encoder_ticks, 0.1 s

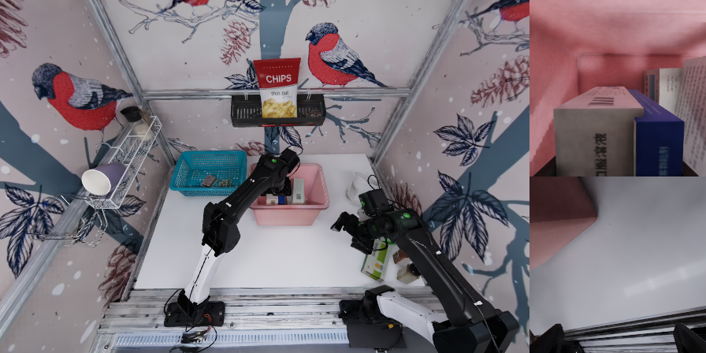R joints 14 61 60 -69 -13 50, 201 -214 184, 26 32 -91, -51 -76 -41, 86. L joints -38 130 135 -79 -11 -37, 401 16 174, 32 -1 -95, 0 -100 0, 68. Camera -122 61 886, 65 0 -76, -1 -100 0
2206,2738,2728,1267,1899,2619,86,1610,3526,3584,1147,1917,1623,68

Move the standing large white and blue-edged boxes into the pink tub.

2206,2738,2728,1267,1899,2619,87,1615,3504,3520,1223,1910,1619,57
